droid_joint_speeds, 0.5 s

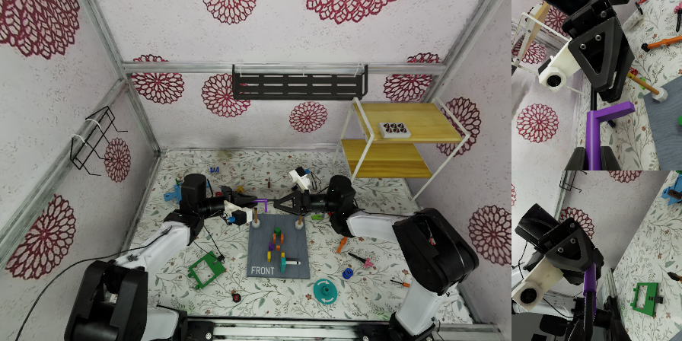R joints 26 107 51 52 -66 67, 317 19 212, -3 100 -3, 37 -1 -93, 20. L joints -11 80 42 13 57 76, 321 97 223, 32 -92 -22, -59 -1 -80, 10. Camera -74 76 833, 65 2 -76, 2 -100 -1

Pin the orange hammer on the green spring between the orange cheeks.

[-0.03, -0.01, -0.01, 0.00, -0.03, 0.00, 0.79, 0.00, 0.00, 0.00, 0.00, 0.00, 0.00, 1.00]
